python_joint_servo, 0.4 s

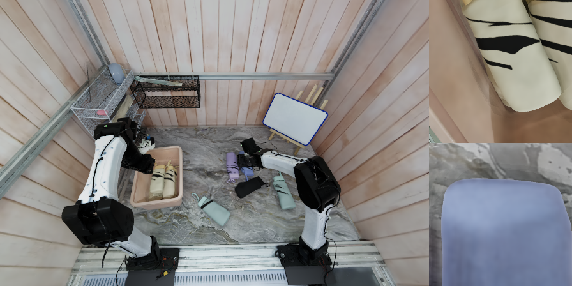R joints 26 117 76 -20 12 19, 445 -130 28, 51 2 -86, 5 -100 0, 64. L joints 10 95 99 -91 0 28, 294 354 214, 6 1 -100, -31 -95 -3, 65. Camera -49 62 800, 63 -1 -77, -2 -100 0
right.servo_j([0.445, 2.035, 1.324, -0.355, 0.207, 0.332])
right.gripper.move(0.064)
left.servo_j([0.178, 1.651, 1.734, -1.583, 0.007, 0.483])
left.gripper.move(0.065)

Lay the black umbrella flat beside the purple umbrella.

right.servo_j([0.451, 1.868, 1.441, -0.772, 0.123, -0.127])
right.gripper.move(0.065)
